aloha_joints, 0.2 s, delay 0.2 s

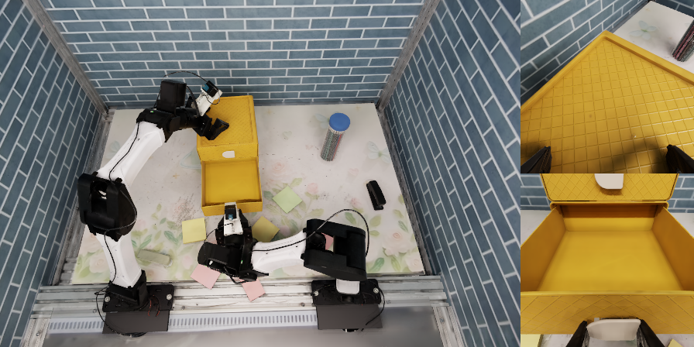R joints 80 103 50 2 67 49, 216 25 117, 95 7 -30, 8 -100 1, 37. L joints -18 112 102 -31 24 21, 495 75 236, 52 -60 -61, -76 -65 -1, 92. Camera -144 -44 986, 50 -2 -87, -3 -100 0
[-0.310, 1.962, 1.785, -0.548, 0.427, 0.368, 0.99, 1.401, 1.801, 0.876, 0.031, 1.177, 0.849, 0.40]

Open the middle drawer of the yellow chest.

[-0.310, 1.968, 1.760, -0.616, 0.407, 0.391, 1.00, 1.409, 1.790, 0.893, -0.063, 1.181, 0.904, 0.33]
